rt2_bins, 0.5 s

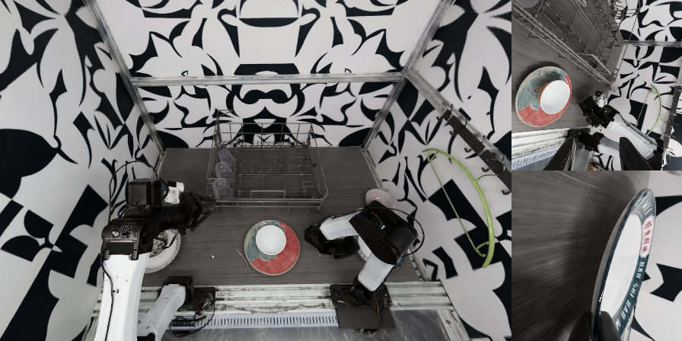R 165 -339 26, 14 -83 -55, 4 -55 84, 5. L 181 192 335, 50 -66 -55, 32 -45 83, 36. Camera -129 63 888, 63 -1 -78, -2 -100 0

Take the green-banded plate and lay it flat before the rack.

0 128 128 128 127 128 129 255 128 128 128 128 128 128 148
